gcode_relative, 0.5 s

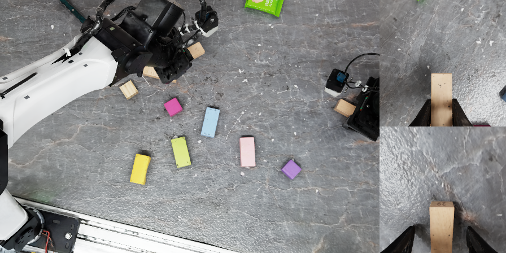R 381 -305 16, 4 16 -99, 96 -28 -1, 65. L 405 76 63, 35 -35 -87, -73 -68 -2, 23. Camera 141 0 755, 17 4 -98, 23 -97 0

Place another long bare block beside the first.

T1 G91 G1 X0.3 Y0.0 Z0.0 A0.0 B0.0 C0.0 S64.5
T2 G91 G1 X6.2 Y-113.1 Z-15.6 A-0.2 B0.3 C-28.2 S0.0
